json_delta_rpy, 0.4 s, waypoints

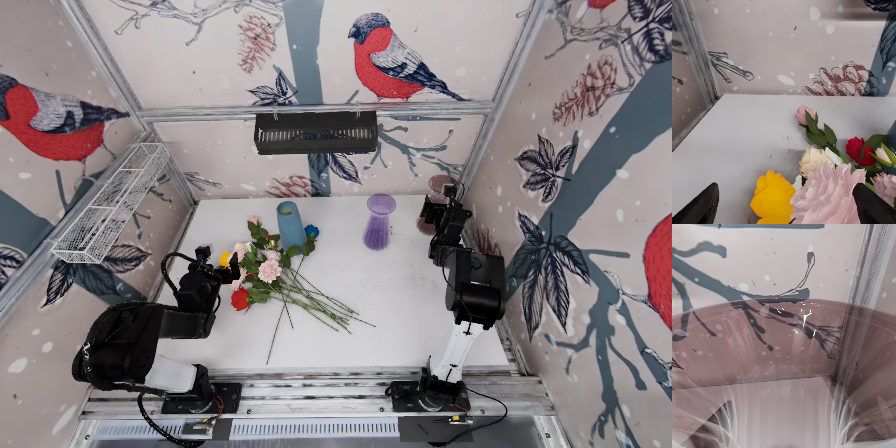R 545 -410 198, 99 -12 -6, -12 -99 1, 75. L 373 313 128, 99 5 -16, 5 -100 -1, 94. Camera -120 -74 871, 64 1 -77, -1 -100 -2

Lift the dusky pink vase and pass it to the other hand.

{"right": {"position": {"x": -98.3, "y": 85.6, "z": 60.3}, "rotation": {"roll": -4.8, "pitch": -5.0, "yaw": 22.5}, "grip": 0.58}, "left": {"position": {"x": -4.4, "y": -14.1, "z": 4.4}, "rotation": {"roll": -0.5, "pitch": 5.6, "yaw": -4.9}}}
